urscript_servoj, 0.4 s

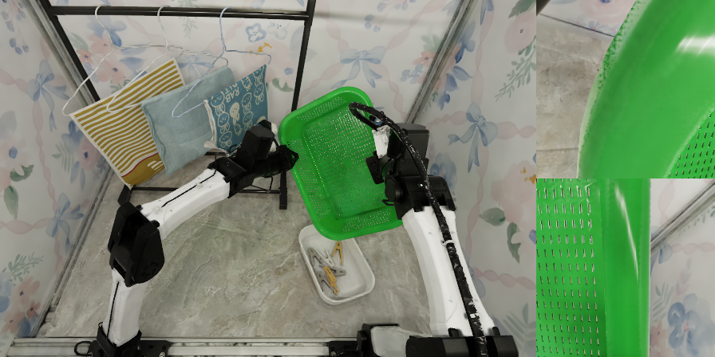R joints 2 72 83 -41 16 -26, 377 -340 365, 84 -25 -48, 3 -86 50, 17. L joints -41 121 111 -15 4 -48, 462 -119 260, 62 -66 -43, -23 -68 70, 16. Camera -127 -46 882, 63 0 -77, 0 -100 1
servoj([0.0268, 1.2575, 1.4519, -0.7077, 0.2734, -0.4563]) # right
rq_move(209) # right
servoj([-0.7196, 2.1049, 1.9308, -0.2643, 0.0783, -0.8458]) # left
rq_move(210) # left

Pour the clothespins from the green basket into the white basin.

servoj([0.2379, 1.2849, 1.6004, -1.0558, 0.3787, -0.1927]) # right
rq_move(255) # right
servoj([-0.6755, 1.9243, 1.8687, -0.6157, 0.1368, -0.8162]) # left
rq_move(255) # left
